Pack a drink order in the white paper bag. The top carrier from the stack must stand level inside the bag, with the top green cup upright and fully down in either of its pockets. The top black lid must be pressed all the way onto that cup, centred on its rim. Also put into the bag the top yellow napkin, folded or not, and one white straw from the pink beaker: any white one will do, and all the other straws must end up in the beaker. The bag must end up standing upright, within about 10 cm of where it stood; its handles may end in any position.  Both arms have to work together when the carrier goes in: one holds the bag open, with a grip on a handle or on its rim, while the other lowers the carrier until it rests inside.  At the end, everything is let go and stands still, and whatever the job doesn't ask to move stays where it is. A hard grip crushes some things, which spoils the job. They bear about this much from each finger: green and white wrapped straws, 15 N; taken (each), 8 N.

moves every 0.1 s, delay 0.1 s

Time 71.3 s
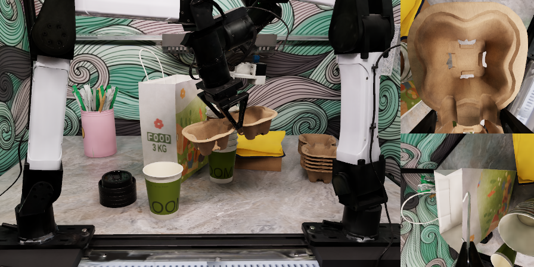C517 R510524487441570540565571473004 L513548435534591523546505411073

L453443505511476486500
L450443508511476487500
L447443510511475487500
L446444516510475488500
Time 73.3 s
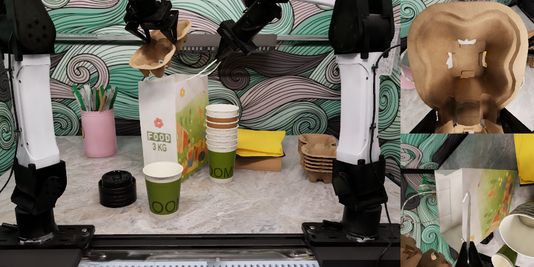C517 R510524487440570540565571473004 L478511478527574562591501459073

L516481529508502495500
L514480528508501494500
L512483524507501495500
L512484522507501495500
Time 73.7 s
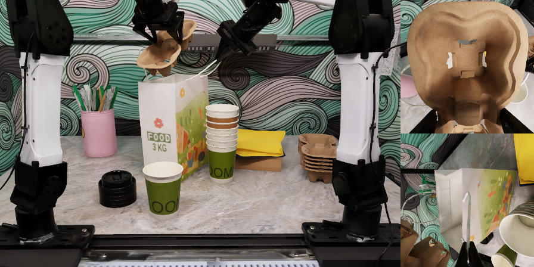C517 R510524487440570540565571473004 L480511484528574562591501458073

L512483519507501495500
L511484517507500496500
L510483516507500496500
L509484516506500496500
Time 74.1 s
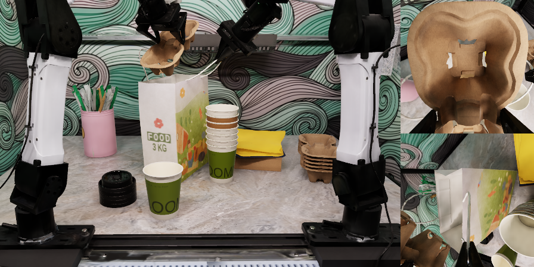C517 R510524487440570540565571473004 L482511488528573562591501458073

L508486516506500496500
L507487513505500496500
L507488509505500497500
L507486508506500496500
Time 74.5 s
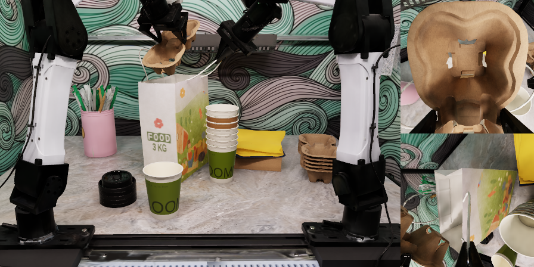C517 R510524487440570540565571473004 L482511491528573562591501458073

L506485507506500496500
L506485506506500496500
L506485507506500496500
L506486506506500496500
L506488506505500497500
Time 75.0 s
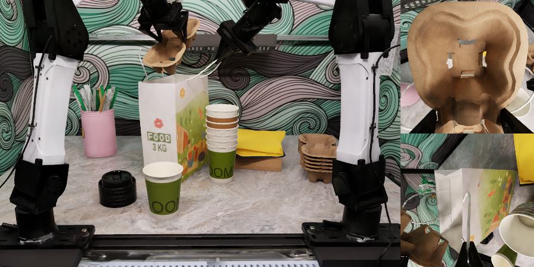C517 R510524487440570540565571473004 L483510491529572564591500458073

L505494504503500498500
L502497502
hold
hold
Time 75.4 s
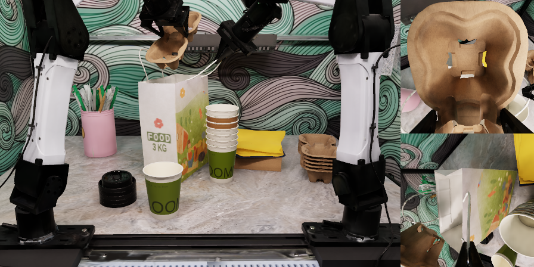C517 R510524487440570540565571473004 L484507493531568567591500458073

L500502499
L500503499
L499503499
L499503499
L499503499
L500502499
hold
